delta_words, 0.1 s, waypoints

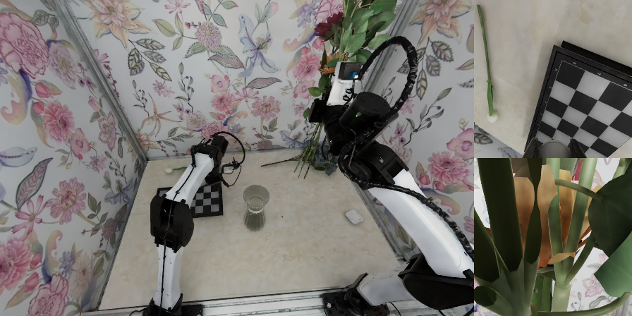R 226 253 483, 7 -17 98, 100 -2 -7, 3. L -135 680 533, -19 93 33, 35 37 -86, 26. Camera 832, -2 72 69, 100 3 0

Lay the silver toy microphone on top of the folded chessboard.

R left 1 tipaway 0 close 3 L left 23 down 39 near 10 tipnear 7 cw 3 tipleft 14 close 26
